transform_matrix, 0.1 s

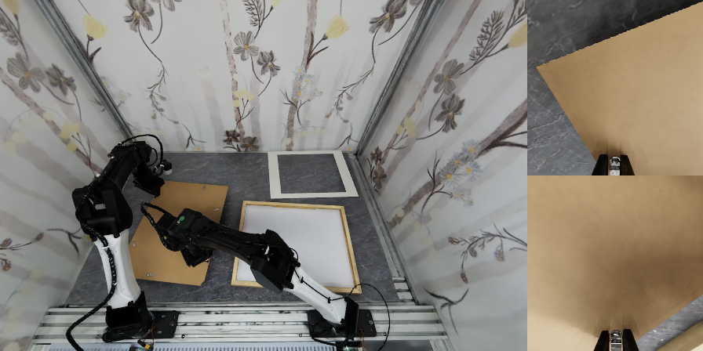R 187 136 58, -1 -1 -100, 57 -82 1, 8. L 455 387 59, 0 0 -100, -45 -89 0, 8. Camera -60 -60 803, 64 -1 -77, -1 -100 1
right matrix: 0.819 0.573 -0.007 0.187 0.573 -0.819 -0.013 0.136 -0.013 0.006 -1.000 0.058; gripper: 0.008
left matrix: 0.893 -0.449 0.003 0.455 -0.449 -0.893 0.003 0.387 0.002 -0.004 -1.000 0.059; gripper: 0.008

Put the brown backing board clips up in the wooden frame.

right matrix: 0.789 0.615 -0.004 0.198 0.615 -0.789 -0.002 0.113 -0.005 -0.001 -1.000 0.058; gripper: 0.000
left matrix: 0.873 -0.487 0.002 0.450 -0.487 -0.873 0.003 0.379 0.001 -0.003 -1.000 0.057; gripper: 0.000
